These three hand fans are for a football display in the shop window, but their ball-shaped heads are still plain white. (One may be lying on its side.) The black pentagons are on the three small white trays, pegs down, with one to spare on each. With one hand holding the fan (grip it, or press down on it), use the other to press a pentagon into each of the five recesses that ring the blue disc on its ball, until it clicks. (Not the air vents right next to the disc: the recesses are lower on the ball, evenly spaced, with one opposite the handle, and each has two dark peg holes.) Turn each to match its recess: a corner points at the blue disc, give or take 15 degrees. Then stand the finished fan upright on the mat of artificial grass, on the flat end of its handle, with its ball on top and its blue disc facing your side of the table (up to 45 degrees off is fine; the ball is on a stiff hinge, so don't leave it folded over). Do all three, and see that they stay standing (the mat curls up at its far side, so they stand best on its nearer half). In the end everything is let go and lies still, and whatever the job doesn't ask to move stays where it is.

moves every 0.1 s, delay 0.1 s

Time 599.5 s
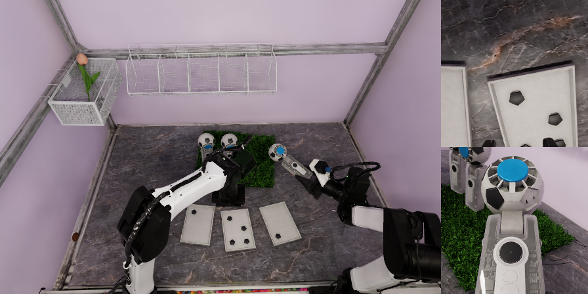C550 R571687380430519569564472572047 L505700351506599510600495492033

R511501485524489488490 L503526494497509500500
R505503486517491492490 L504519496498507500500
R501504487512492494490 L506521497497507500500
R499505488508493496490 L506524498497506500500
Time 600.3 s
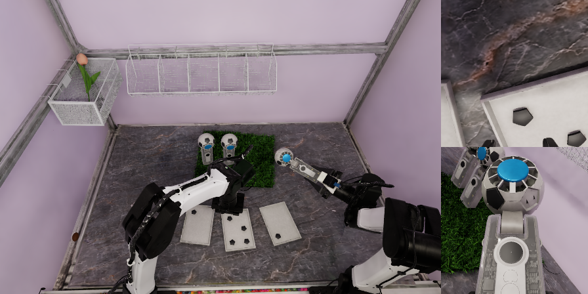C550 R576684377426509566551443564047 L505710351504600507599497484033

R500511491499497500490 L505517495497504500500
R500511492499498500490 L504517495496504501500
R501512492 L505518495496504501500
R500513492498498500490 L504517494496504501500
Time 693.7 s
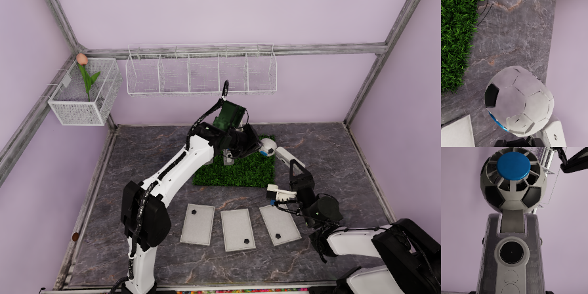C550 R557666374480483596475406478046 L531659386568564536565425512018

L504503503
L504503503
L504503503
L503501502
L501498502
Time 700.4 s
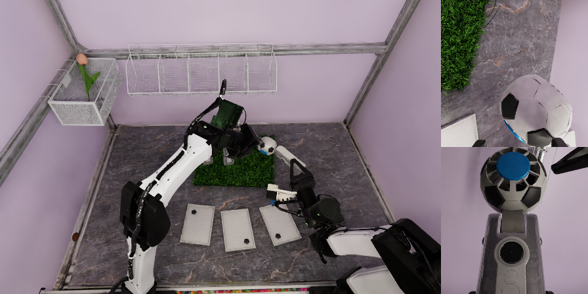C550 R557664373479479596477406475046 L528660386566566536566426515044

R500508502497501498490 L502490498
R500505502 L502490498
R500502501 L502492498
L502494499
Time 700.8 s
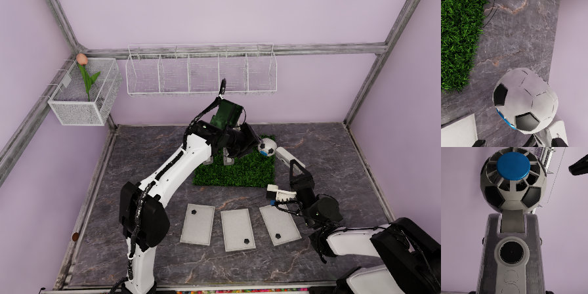C550 R557666373480483596475406478046 L528658386566565537566426514044

R499498500 L502497500
R499497500 L502499501
R499497500 L502499501
R499497500 L501499501
R500497500
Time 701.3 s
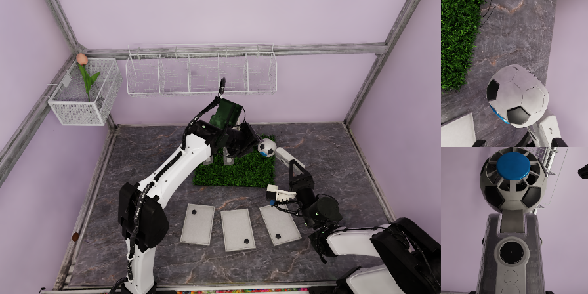C550 R557666374480483596474406478046 L528657386567565537565425513044

R500498500
hold
hold
hold
R497502498498498507490 L496496495500499503464
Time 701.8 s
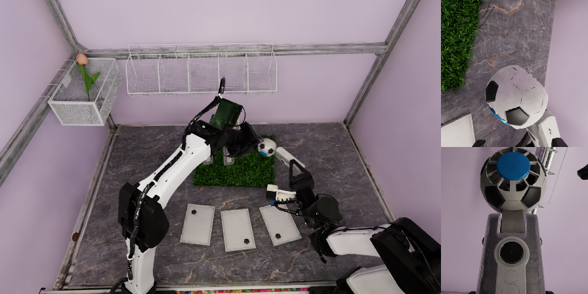C550 R557666374480483596474406478046 L529657386567564537565425513044

R493505497495496514490 L491491490500498505464
R491509497492495520490 L489492477501494511482
R489512496490494523490 L490491465503491515500
R490515497488495525490 L493494469503491514500
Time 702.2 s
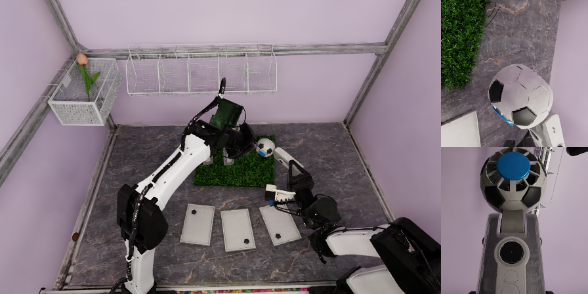C550 R555666373479484596486403480046 L528656383563567539568428513007

R491517497488495525490 L492503479500492511500
R492518497487496526490 L489514494498491510500
R492519497487496526490 L487521500496491509500
R492519497487496526490 L490519498496493508500
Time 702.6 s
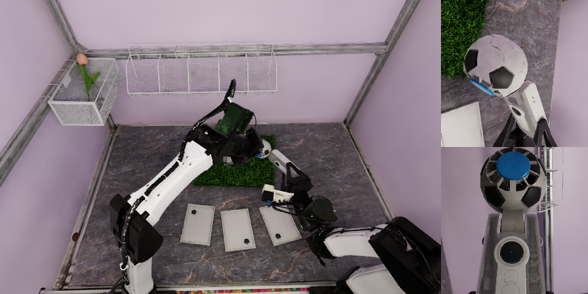C550 R552669372477487597510401490046 L529651375558569544572432512007

R492519497486497525490 L493517495497494508500
R493520496486497525490 L495514493497494507500
R493519495486497526490 L496513492498495507500
R493518495487498526490 L495513493498494507500
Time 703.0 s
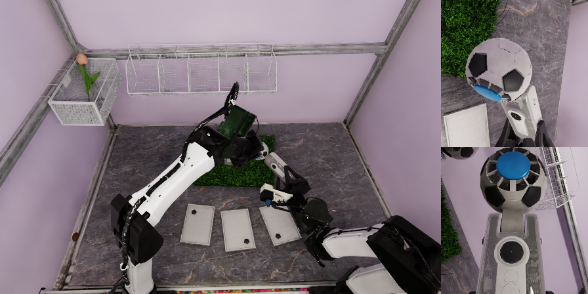C550 R549673371476493597537407503046 L528653374553572545575435514007

R493520495486498526490 L493512493498494507500
R493521494486498525490 L493511493498494507500
R493521494486499525490 L493510492498494506500
R493521494486499525490 L493510492498494506500
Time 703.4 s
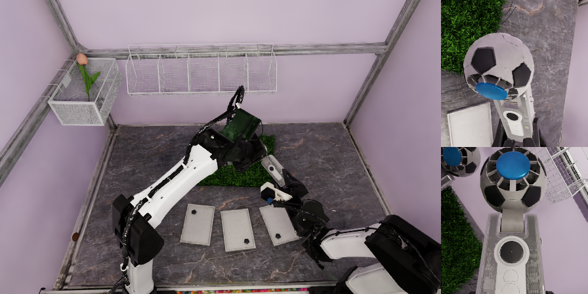C550 R547676369474497597556418512046 L529655373550573546576437516007

R494522493485499525490 L493509492498494506500
R496519494487500521490 L495513496499494507500
R498517495490501516490 L496517499499494508500
R499515496492501512490 L497520501499494508500
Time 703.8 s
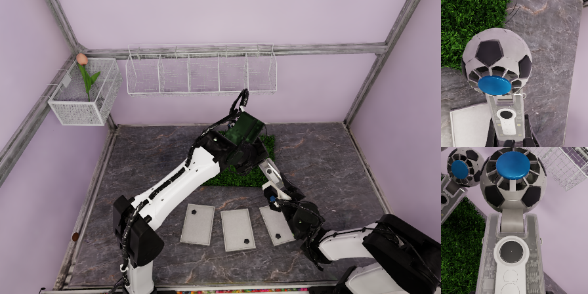C550 R544679368473501596572434521046 L529655371548574548578439517007

R500514497493501509490 L498522502498494508500
R501512497494501507490 L499524503498494508500
R500512497494500506490 L500527504497494508500
R500512496494500505490 L501529505497494509500
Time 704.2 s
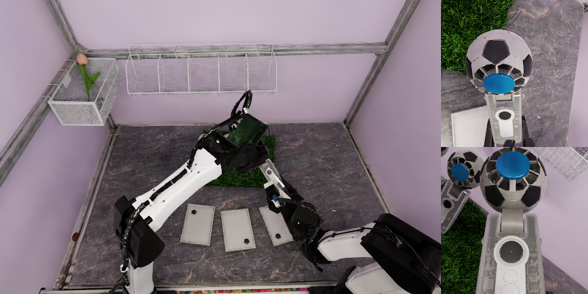C550 R544680367474503596579443523046 L530656371545574550579441518007

R499512496495500504490 L501530506497494509500
R499511496496500503490 L500525505497495508500
R500510497496500502490 L499519504498496506500
R501509498497500501490 L498515503498496505500
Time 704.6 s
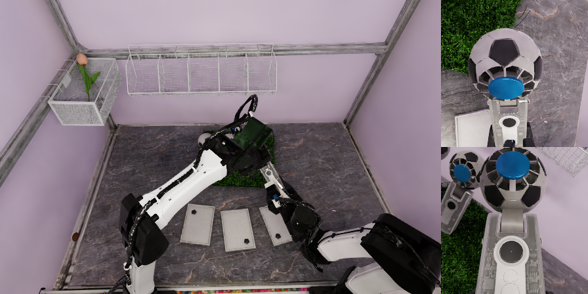C550 R543681367473504596581446524046 L530660371541576550580444519007

R501509498 L498514503498496505500
R501509498 L498514502498496505500
R501509498 L498514502498497505500
R501508498 L498513502498497504500
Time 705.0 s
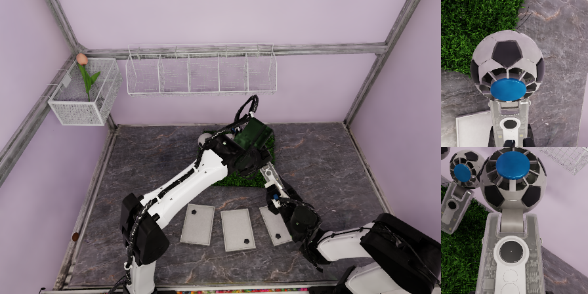C550 R543682367473504596581447525046 L530661372539577551581445521007

R502506498 L498509501498498503500
R502505497 L498504501
R501504498 L499500500
R501502499
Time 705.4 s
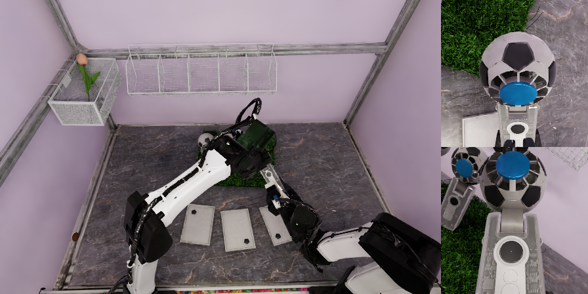C550 R543683367473506596581448525046 L530664372536579550582448523007

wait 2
L499503507
L497507515
L498509519
L500510520
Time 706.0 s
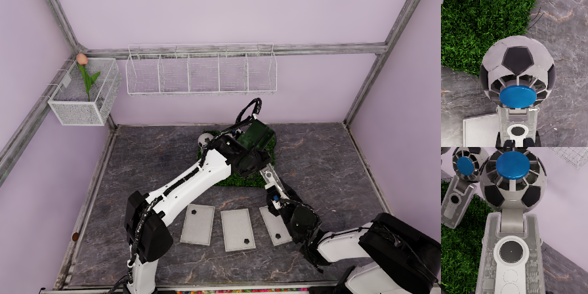C550 R544684367473506596581447526046 L529665373535579550582449524007

L503507517
L505503514502502498500
L506501513502503497500
L505501514502503497500
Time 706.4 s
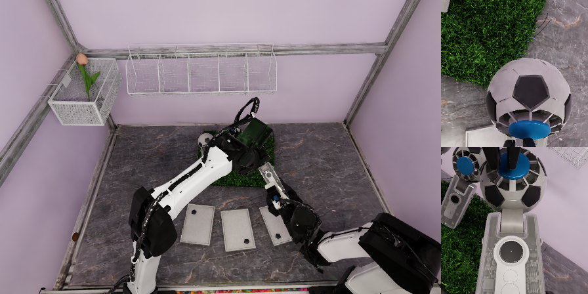C550 R544684366473506596581447526046 L529668378533580550583450525007

L504500512501502498500
L503501511501502498500
L502502512
R498499499 L501503512
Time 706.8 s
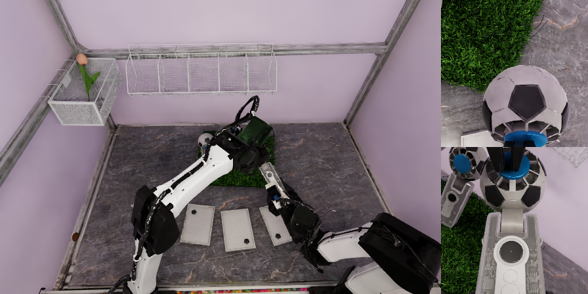C550 R544684367475506597581447525046 L530669379535580549582449525006

R498499499 L501504514
R498498499 L500505516
R497498499 L499504516
R496497499 L498503515
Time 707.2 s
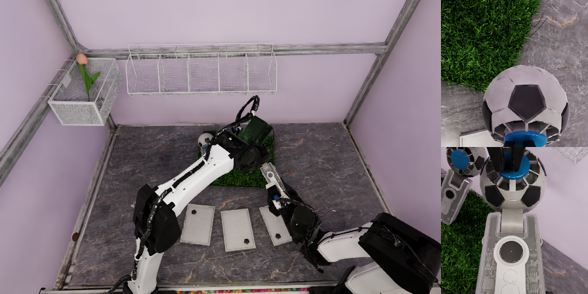C550 R545684367476507597581447524046 L530669380536580548582449524006

R496496499 L498501514
R495495499 L498501514
R496496499 L498501514503500499500
R496496499 L498501514503500499500
R496496499 L498501514503499499500
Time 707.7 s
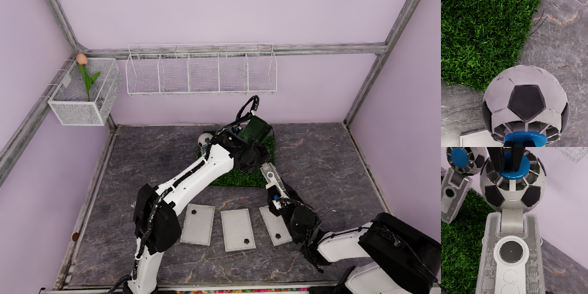C550 R545685367476507597581447524046 L530670380537580547583449523006

R496496499 L498501513503498499500
R496496499 L499500510503498499500
R497496499 L500498506
R498496499 L500498502
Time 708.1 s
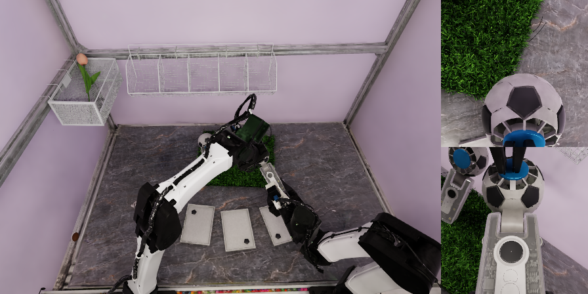C550 R545685367475507597581447525046 L530670384537579549582447523006

R498496500
R499497500 L501501497
R499497500 L501501496
R499497500 L501501496
R499497500 L501501496
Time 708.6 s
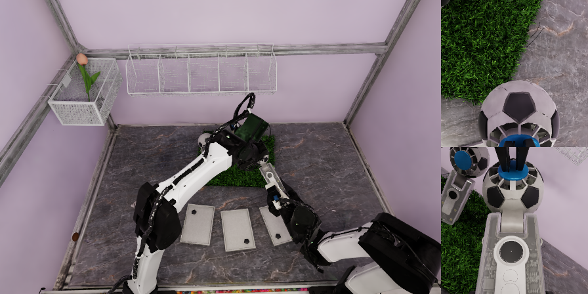C550 R544684367475507597581447525046 L530670384536578551581447523006

R499497500 L501501496
R499497500 L501501496
R499497500 L501501496
R499497500 L500501496
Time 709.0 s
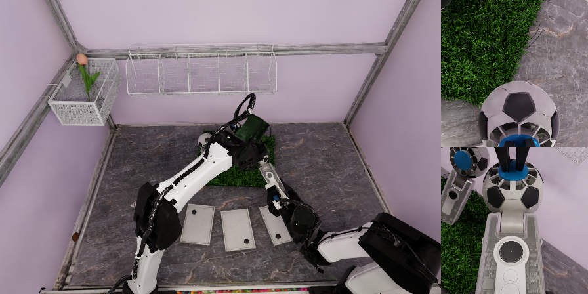C550 R544684367475507597581447525046 L530670385536578551582447523006

R499497500 L500501496
R499497500 L500501496
R499497500 L500500496
R499497500 L500500496
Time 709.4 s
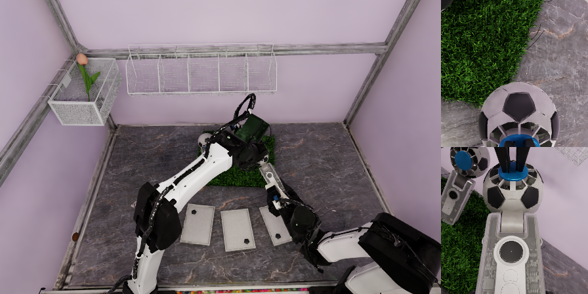C550 R544684367475507596581447525046 L530670385536578552582447523006

R500497500 L500497490
R500498500 L500493484498502500500
R500497500 L499489479
R501498501 L500486474
R503500502 L501486471497503500540
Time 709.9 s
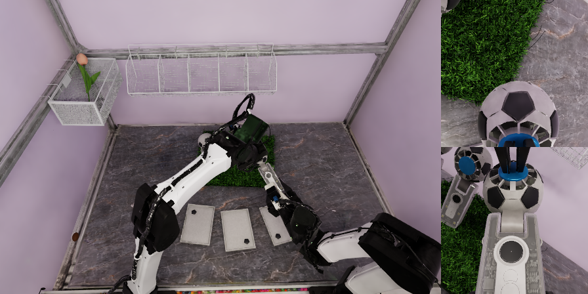C550 R543683366472506596581448526046 L529669383535578552582447523006

R505502503499503499490 L500486471496503500540
R508505504498505498490 L498490478496502500540
R510508504497505497490 L498492481495501499529
R509511504496505496490 L500493481495502499519
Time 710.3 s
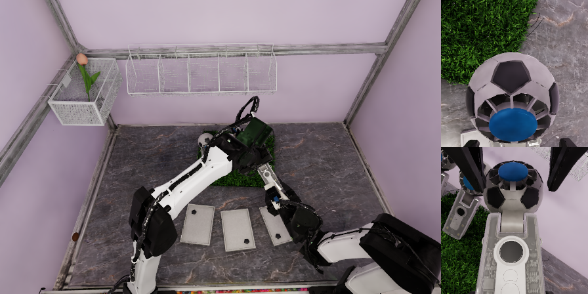C550 R541681366469502595582449527046 L530668378536579550583448523062

R508511503496504496490 L502492481495502498505
R506511502496504496490 L503492481496503498500
R505509502497503497490 L503492482496503498500
R503506501498502498490 L502492482496503498500
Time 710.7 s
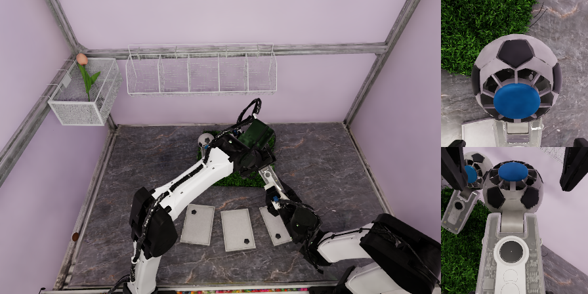C550 R542682366472505596581448526046 L531669375537581546583449523074

R501503501 L502491482496503498500
L501491484497502498500
L500490486497502498500
L498489489
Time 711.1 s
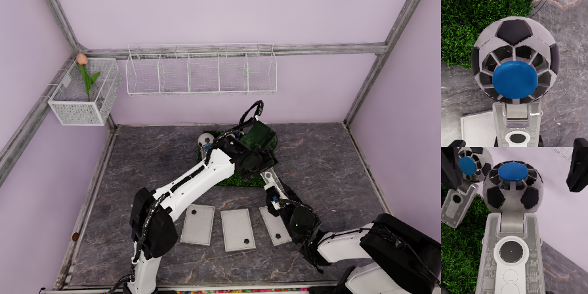C550 R543684366473507596581447526046 L532669373538582544583449523074

L498488490
L498488491
L498487491
L498488493
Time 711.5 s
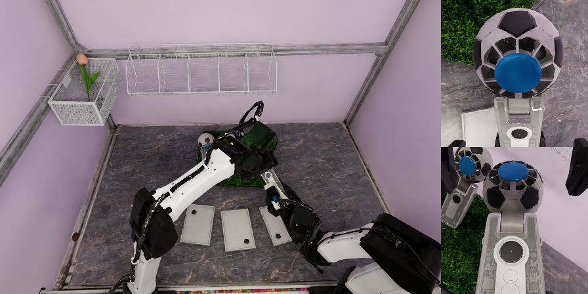C550 R543683366473506596581447526046 L532669371538582542583449523074

L499489495
L501492498
L502495500
L502498501
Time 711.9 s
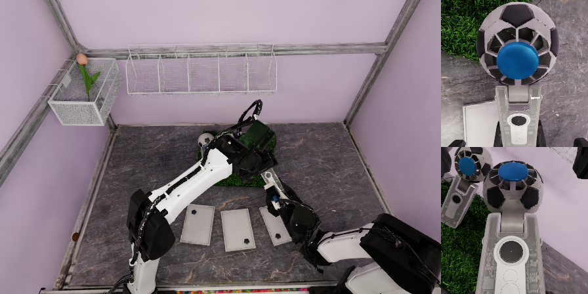C550 R543683366473506596581447526046 L532667370539582541583449523074

hold
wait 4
L503509507
L505518513
L508526517
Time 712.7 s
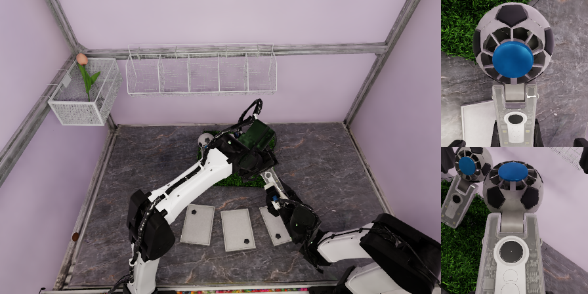C550 R543684366473507596581447526046 L532666370540581542582447523074

L510533518499500501500
L509540518497500502500
L505537514497500503500
L504533512497500503500
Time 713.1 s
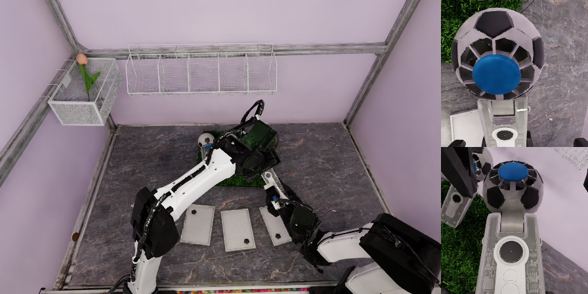C550 R543684366473507596581447526046 L535671374542580542581446523074

L504528510498500503500
L504528511
L504527511
L504526510
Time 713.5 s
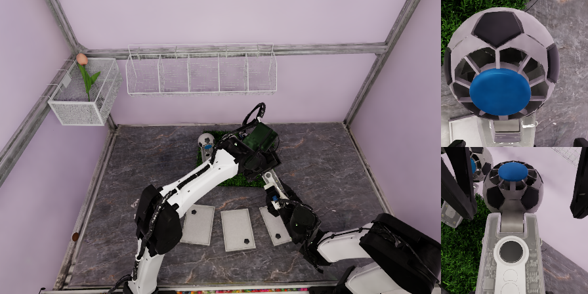C550 R543684366473507596581447526046 L536674375541581542581447523074

L504524510
L504524511
L503523510
L501521508
